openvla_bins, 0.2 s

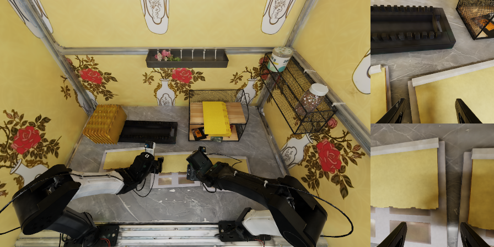R 56 235 780, -17 23 96, 98 11 15, 67. L -147 176 820, 25 -21 94, 97 10 -24, 61. Camera 799, -1 -64 -77

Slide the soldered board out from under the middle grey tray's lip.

128 128 135 128 128 128 220 128 128 128 128 128 128 181
